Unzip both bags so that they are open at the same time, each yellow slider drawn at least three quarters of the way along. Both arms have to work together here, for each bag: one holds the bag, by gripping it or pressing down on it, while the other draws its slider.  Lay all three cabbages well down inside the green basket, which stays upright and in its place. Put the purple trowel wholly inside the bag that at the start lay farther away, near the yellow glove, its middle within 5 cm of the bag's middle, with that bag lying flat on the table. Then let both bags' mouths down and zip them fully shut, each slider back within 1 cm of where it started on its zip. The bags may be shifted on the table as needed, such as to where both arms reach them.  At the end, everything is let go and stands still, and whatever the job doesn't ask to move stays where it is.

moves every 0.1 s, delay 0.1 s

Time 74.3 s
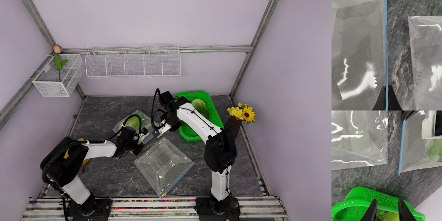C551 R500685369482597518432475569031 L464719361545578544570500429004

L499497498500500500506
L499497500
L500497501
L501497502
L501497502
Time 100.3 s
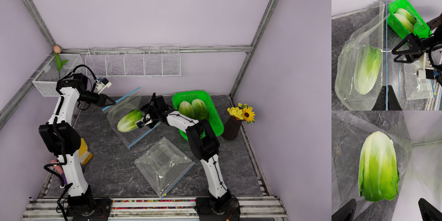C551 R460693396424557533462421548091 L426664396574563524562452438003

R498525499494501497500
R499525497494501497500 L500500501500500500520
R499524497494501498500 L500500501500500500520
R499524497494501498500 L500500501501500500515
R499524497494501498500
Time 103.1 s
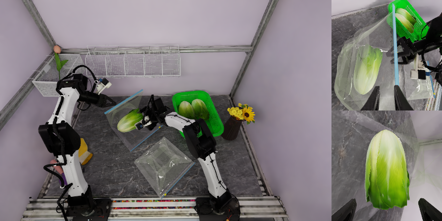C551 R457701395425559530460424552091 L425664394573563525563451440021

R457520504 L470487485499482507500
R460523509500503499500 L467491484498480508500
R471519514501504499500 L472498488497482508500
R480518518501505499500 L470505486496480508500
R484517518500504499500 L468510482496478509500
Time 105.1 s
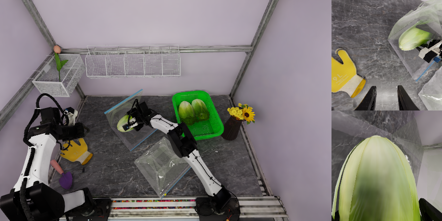C551 R437714403426560531461424552074 L394673355514581556595473514031

R501504499500500499460 L473514483498480508500
R501502499500499500460 L471513481497479508500
R501502499500499500460 L469514479497477509500
R501502499500499500460 L472513482498480508500
L471514478497479509506
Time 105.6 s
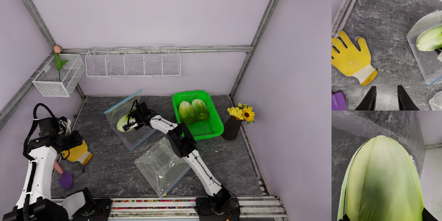C551 R437714403426560531461424552068 L387679345496584555591481536031

L469514476497477510506
R501502499 L473512481497480508500
R498490502 L471513477497479509500
R495479504 L469513474497477509500
R495477505 L473512478497480508500
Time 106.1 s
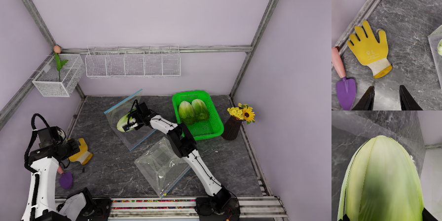C551 R437714403427561531460425553068 L380684336479584550583488555036

R499465501 L473511477497480509505
R503451497 L473510477497480509505
R504443496502500503490 L473512476497480509500
R513437487503500503490 L471514473498482508500
R520433480504500504490 L469516472498484507500
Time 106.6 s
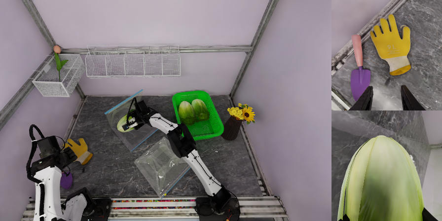C551 R438714401429565527457429556068 L375689327465583543572494569041

R521430479506500506490 L470517472498487507500
R509430493510500509490 L479510485498493506500
R507431497512500511490 L482516494499498505500
R511435494512500510490 L482524498499500504500
R516439488510500509490 L481532496499500504500
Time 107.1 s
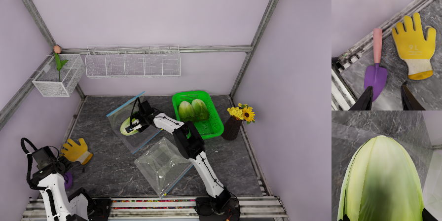C551 R448708390432569524454434560068 L367698317457583536561498579041

R510436495511500510490 L484524500500501504500
R506433499512500511490 L486508505501502505500
R505437500512499511490 L488498507502502505500
R506443498511499510490 L490495506501501505500
R505445499510499509490 L492497503500500503500
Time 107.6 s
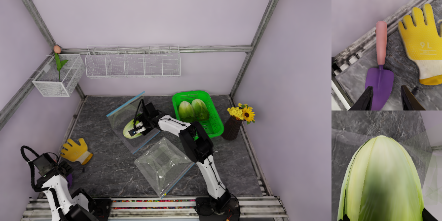C551 R453703383431569525454433559068 L364705317456582537562498578041

R503446502510500510490 L493499502
R503447503510500510490 L494500501
R503448503510500509490 L494499501
R502448504510500509490 L495498500
R502448504510500509490 L497498500
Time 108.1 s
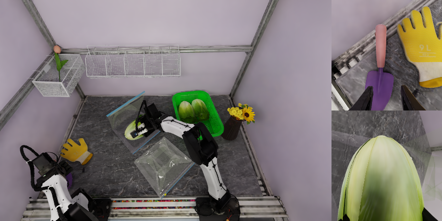C551 R456701380431568525454433559068 L364705317456582537563498578041

R502450505510500509490 L498498499
R500451507510500509490 L498498499
R498453509510500509490 L498498499
R498454509510500509490 L499498500
R498454509509500509490 L499498500
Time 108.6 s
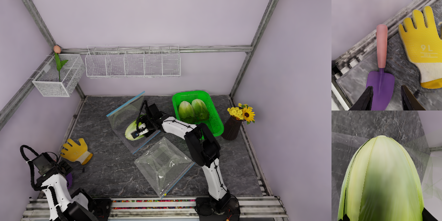C551 R457699379431568525454433558068 L363705317455582536562499578041

R498454509509500509490 L499498500
R497456509509500509490
R496466506507499507490
R496481503504499504490
R497496501
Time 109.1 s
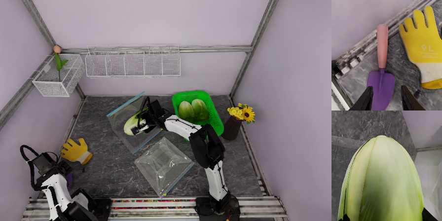C551 R457688381426561530460425553068 L363705317455582536562500578041

R499502501
R499502501
R499502501
R499502501
R500504500
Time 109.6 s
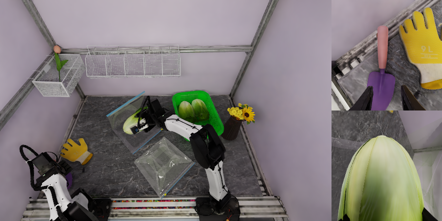C551 R456686382425559531461424551068 L363704317455581536562500578041

R500506499
R501507499
R501507499
R501507499
R515501500495503497490 L493509503
R529496501491505496490 L486518505
R541489502488508495490 L479526508
R535483501491507497490 L485525507
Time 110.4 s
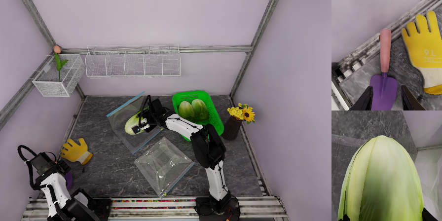C551 R460688382428564529459428556068 L360706317454581535561500580041

R535476498491507498490 L489522508
R537474495491507498490 L489516511503502503500
R542476494489507497490 L488520511502502502500
R535481494490506498490 L493519508
R538484494489507497490 L495516506
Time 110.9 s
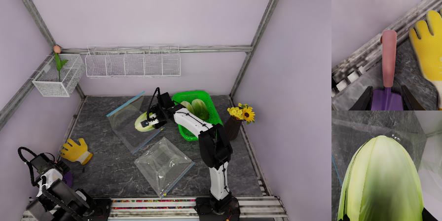C551 R475685384435571528461438568068 L354714320455582534561501579041

R539488492488507497490 L495513506
R544488491487507496490 L496516505
R535487490490505498490 L500516502
R537485491490506498490 L501515502
R538486489489505497490 L501515503
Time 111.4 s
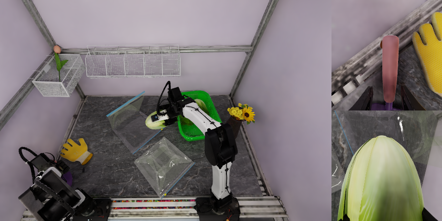C551 R490685386442578524466450580068 L351717322453581535561501579041

R543486490488506497490 L501517503
R534488490490504497490 L503516502
R536492489489505497490 L504512501
R537495487487505496490 L505509500
R543497487485506495490 L507509499
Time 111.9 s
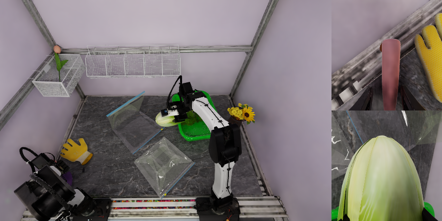C551 R505681387447582521472460587068 L349719324453581535561501579041

R534500488487504496490 L508510498
R536506488485505496490 L508510497499501497500
R537511486483505495490 L508509498499501497500
R542510487481506494490 L505505499
R535508488484504495490 L503503500
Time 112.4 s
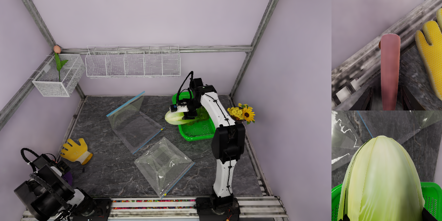C551 R521678387453587516480472594067 L350721323454582535561500579041

R537508487485504496490 L502501500500500500460
R539509484486503495490 L501501501500500500460
R544509485485503495490 L500500500500500500481
R535508486487502496490 L500500499500500500482
R533518486489500497490 L500500500500500500482
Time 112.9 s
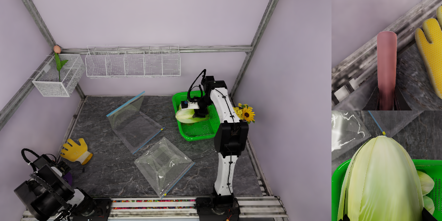C551 R535678389456589512485480597067 L351722323454582535561500579018

R530528484491499498490 L500500500500500500482
R531534485492498498490
R523543487493498498490
R514546491496498499490
R505551492496498499490
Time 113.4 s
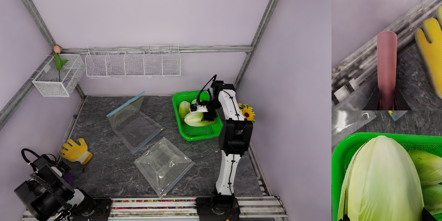C551 R547689387457590507487487598067 L351722323454582535561500579018

R501536494498498499490
R500532497 L500485500
R500535497 L500470500
R500532493497499499490 L500470501
R500528492497499499490 L499461501
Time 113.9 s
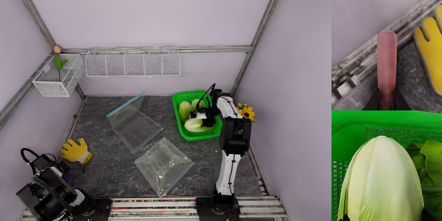C551 R547702387457590507486486598067 L351716323453581536561500579018

R500525493497499499490 L503462497
R500523490496499499490 L505471495
R500524489495499499490 L508466494
R499527489494500499490 L512465491499500497490
R499524488494500499490 L511471492
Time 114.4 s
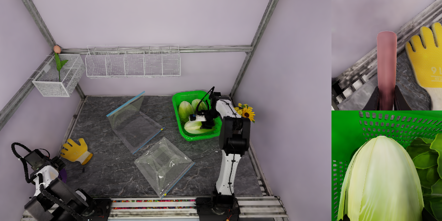C551 R548706388458590509485483597067 L351706322453581536561500579018

R499520487493500499490 L506479495
R499514487494500499490 L505493497
R499512487494499499490 L504497497
R499511486493499499490 L500494499
R499511485493500500525 L499493500
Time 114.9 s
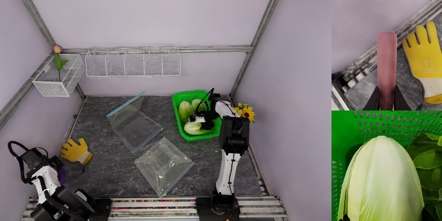C551 R548709389458590510485483597067 L354701321456582535562500579018

R499510485493500500525 L498492501
R499508487494500500522 L497493502
R500504492496500500500 L498495501
R500503495 L499497500
R500502497 L499498500
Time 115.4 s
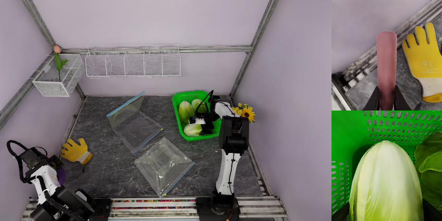C551 R547712385458590505485487598091 L354700321455582536562500578018

R500490500
R499479503
R500464503
R500457503
R500458501
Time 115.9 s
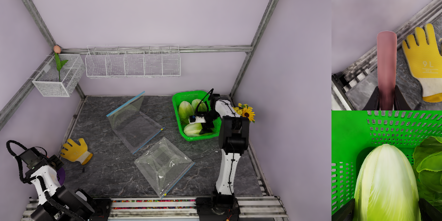C551 R547705386458590504485489598091 L354699321455582536562500579018

R500469498
R500471497
R500471499
R501469501503500499500
R501469503504500499500
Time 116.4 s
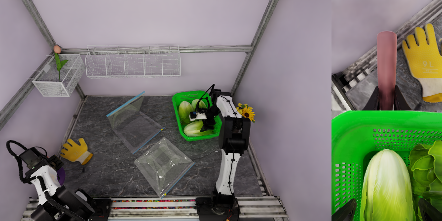C551 R547699385458591501485492599091 L354699321455582536562500579018

R501472501504500500500
R500474501504500500500
R500475501504500500500
R500474503505500500500
R500474503505500500500
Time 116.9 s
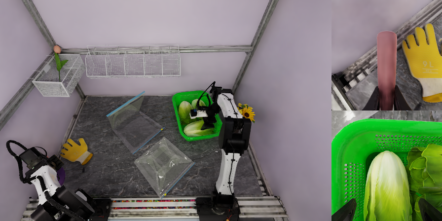C551 R547695384458591500485493599091 L354699321455582536562500579018

R500477503505500500500
R500480503505500500500
R500483503505500500500
R500483504505500500500
R500483504505500500500
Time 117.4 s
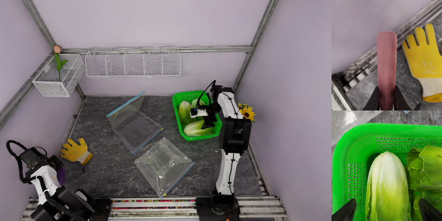C551 R547693384458591500485493599091 L354699321455582536562500579018

R500485504505500500500
R500488502504500500500
R500491501
R500494501
R500498501
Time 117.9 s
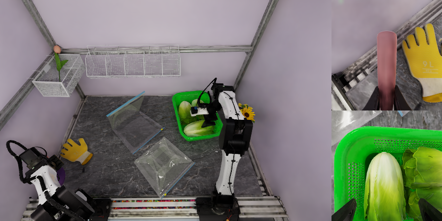C551 R547689385458591504485489598091 L354699321455582536562500579018

hold
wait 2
R486500495503495497496 L513500505500506501490
R472499490505491495500 L526499510499512502490
R466499488507489493500 L532500511499515502490
R463499489509487492481 L540505510498517501490
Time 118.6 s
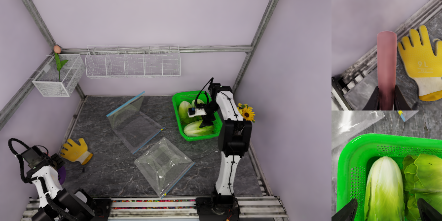C551 R540687382460592503476487596088 L357696325455578543568500573018

R466501492510488491481 L543513505495517499490
R472504494509490491490 L542515504494517498490
R470504494509489491481 L541514503494517499490
R469504494509489491481 L541514503494517500490
R471504495509490491489 L540515502494516500490
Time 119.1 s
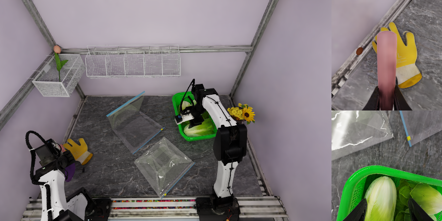C551 R526685377467594506459480589056 L370695331463577552582500557018

R469503494510490491480 L538514501493515501490
R468503494510490490481 L536514501493515502490
R471503495509491491490 L533514500494513502490
R469503495510491491500 L533513500495513502490
R468502495510491491500 L533512501495513503490
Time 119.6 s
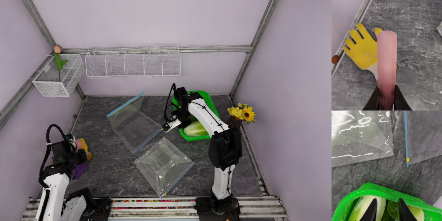C551 R510685371475596509441477577032 L386695336477577559594503533018

R470501496510491491500 L530512501495512503490
R482501500508495494500 L531512502495513503490
R494501507506500497500 L532510505495513504490
R501501512505503498500 L528509505496512504490
R503501512504503499500 L529505508498512504490
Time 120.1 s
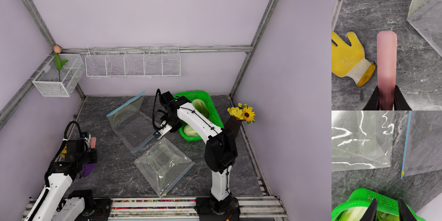C551 R500685366481597513430477568032 L402697339490579561599506509018

R502501511504503500500 L530499512501513504490
R501501510503503500500 L526495513503512504490
R501501509503502500500 L529495516503513503490
R501501506 L530496517502515504490
R501502504 L528497516502514504490
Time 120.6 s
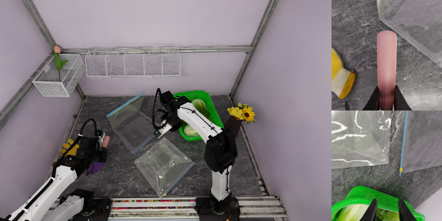C551 R501685369482597517431475568032 L416698343501580560599508488018

R500502501 L530498519503516504490
R500502500 L531499522503518504490
R500502499 L529499521502516504490
R500503499 L530500524503518503490
R500502499 L532500527503520503490
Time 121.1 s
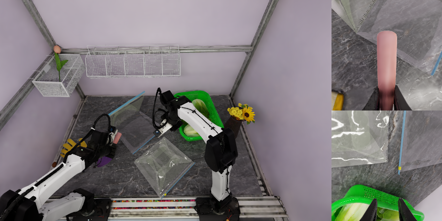C551 R501684370482597518431475568032 L426699350508581558595511471018

R500502499 L528501525503519503490
R500502499 L530502527503521503490
R500502499 L531503528503523502490
R500502499 L528503525502520502490
R500502499 L530504526502522502490
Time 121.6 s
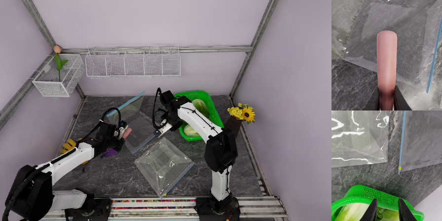C551 R501684370482597518431475568032 L437701362520581555585514449018

R500502499 L531504527502523502490
R500502499 L528504524502521502490
R500502499 L529506524501516502490
R500502499 L530507524501511501490
R500502499 L533509528501508501490
